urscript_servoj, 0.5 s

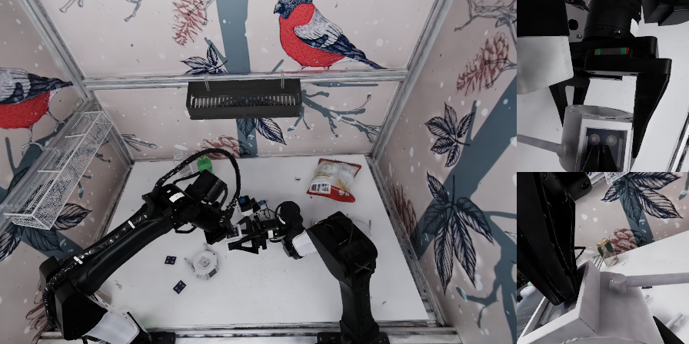R joints 31 116 46 74 -74 31, 263 34 166, -25 97 3, 86 24 -45, 78. L joints -39 91 88 -63 13 26, 259 42 218, 15 -41 -90, -93 -37 1, 5. Camera -97 -62 895, 65 2 -76, 0 -100 -3
servoj([0.5386, 2.0225, 0.8080, 1.2992, -1.2942, 0.5440]) # right
rq_move(47) # right
servoj([-0.6832, 1.5910, 1.5374, -1.1052, 0.2331, 0.4566]) # left
rq_move(242) # left

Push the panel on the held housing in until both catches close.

servoj([0.5407, 2.0138, 0.7921, 1.2220, -1.2801, 0.5613]) # right
rq_move(79) # right
servoj([-0.6574, 1.6890, 1.8660, -1.4106, 0.2773, 0.5917]) # left
rq_move(160) # left
